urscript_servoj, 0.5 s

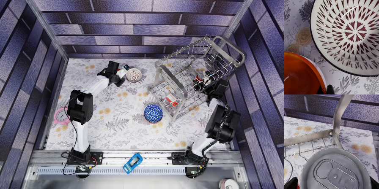R joints -23 103 54 20 -34 -19, 469 -412 122, 89 22 -40, 24 -97 2, 87. L joints -18 124 95 -28 6 28, 513 122 58, 49 -26 -83, -69 -69 -19, 6. Camera -86 -17 980, 46 -1 -89, 0 -100 1
servoj([-0.4046, 1.7919, 0.9498, 0.3448, -0.5987, -0.3271]) # right
rq_move(19) # right
servoj([-0.3213, 2.1672, 1.6598, -0.4874, 0.1015, 0.4923]) # left
rq_move(237) # left

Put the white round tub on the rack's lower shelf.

servoj([-0.4385, 1.7395, 0.8913, 0.2771, -0.6177, -0.3543]) # right
rq_move(15) # right
servoj([-0.3233, 2.1260, 1.9570, -0.8090, 0.1272, 0.5304]) # left
rq_move(255) # left
